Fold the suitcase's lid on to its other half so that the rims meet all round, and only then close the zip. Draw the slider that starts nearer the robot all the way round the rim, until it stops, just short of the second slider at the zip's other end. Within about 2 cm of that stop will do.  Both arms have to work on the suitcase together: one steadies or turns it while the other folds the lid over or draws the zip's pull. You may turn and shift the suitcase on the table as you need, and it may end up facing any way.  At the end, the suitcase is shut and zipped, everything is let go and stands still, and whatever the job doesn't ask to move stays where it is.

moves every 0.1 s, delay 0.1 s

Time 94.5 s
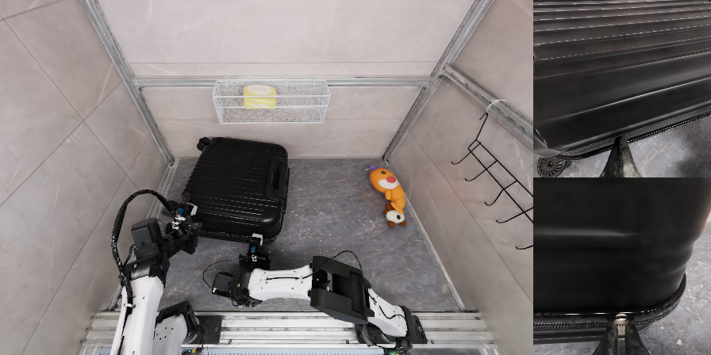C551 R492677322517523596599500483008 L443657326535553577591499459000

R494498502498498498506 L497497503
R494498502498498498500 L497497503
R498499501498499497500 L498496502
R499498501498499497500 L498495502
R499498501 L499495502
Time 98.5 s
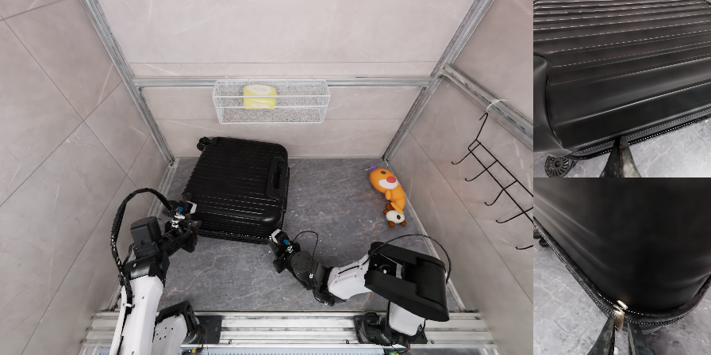C551 R502678321436529571574499568013 L442656327534553578592501460000

R505494502503482503500 L500502499
R504494502503482504500 L500502498
R504494501503481504500 L500502498
R505494503502482503500 L501502498
R506495504502483503500 L501503498
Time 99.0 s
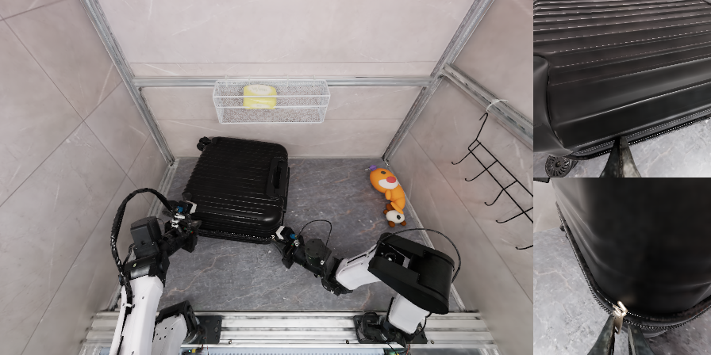C551 R504678322420529553555500583013 L442656328534552578592501460000

R507495505502484502500 L501503498
R507496506502484502500 L501503498
R506497507502484502500 L501503498
R503497507502483502500 L501503498
R501497507502482502500 L501503498
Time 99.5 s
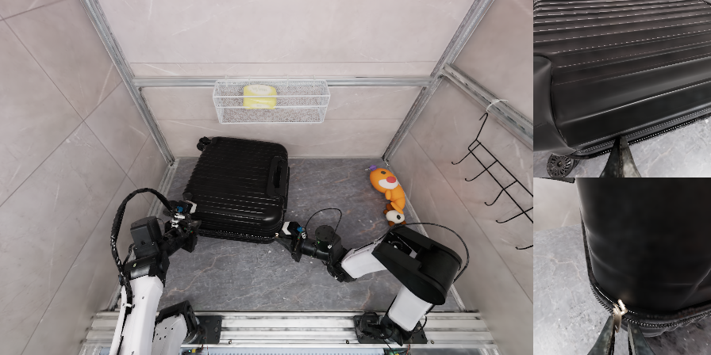C551 R507678324412529538540502592013 L442656328533552578592501460000

R499498506502482502500 L501503498
R499501506501482502500 L501503498
R499500509502484502500 L500503498
R499499512502486502500 L501502499
R499498516503491502500 L501502499
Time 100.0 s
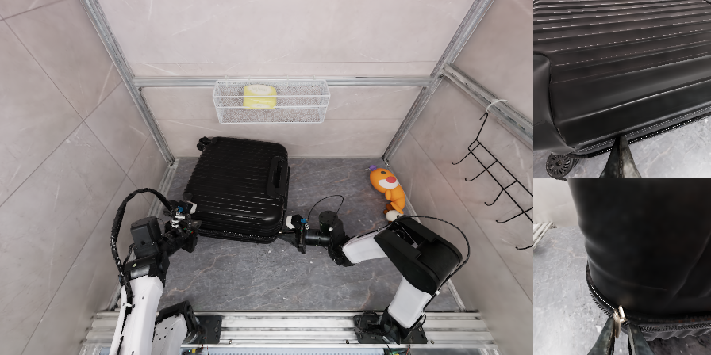C551 R509677327406528518520504598013 L442656327534553578592501460000

R499498520504495502500
R499497525505499502500
R500496527505501502500
R500496528505503501500
R500496526505503501500
